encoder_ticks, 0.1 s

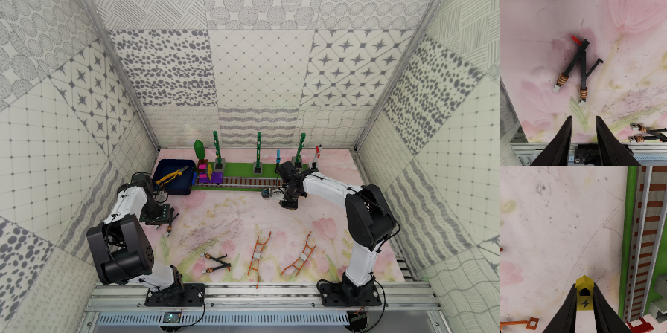R joints 29 107 76 -45 -1 -55, 340 -105 64, 19 14 -97, 98 -11 17, 22. L joints 21 87 59 -60 1 17, 241 394 87, 5 -3 -100, 8 -100 3, 33. Camera -135 44 878, 64 0 -76, 0 -100 0
2382,3266,2908,1538,2038,1423,22,2293,3033,2715,1367,2060,2241,33

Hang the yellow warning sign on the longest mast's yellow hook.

2387,3208,2853,1698,2027,1543,0,2293,3033,2715,1367,2060,2241,33
